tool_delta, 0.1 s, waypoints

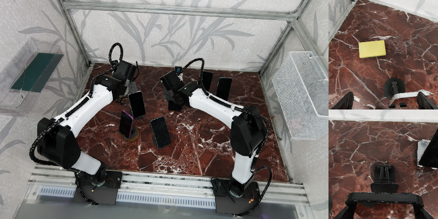R 69 714 574, 2 71 71, 100 0 -4, 71. L -189 673 562, -19 74 65, 95 -2 31, 82. Camera 898, 1 84 55, 100 -1 0

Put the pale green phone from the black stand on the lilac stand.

R510501545500499500460 L500499500500500499499
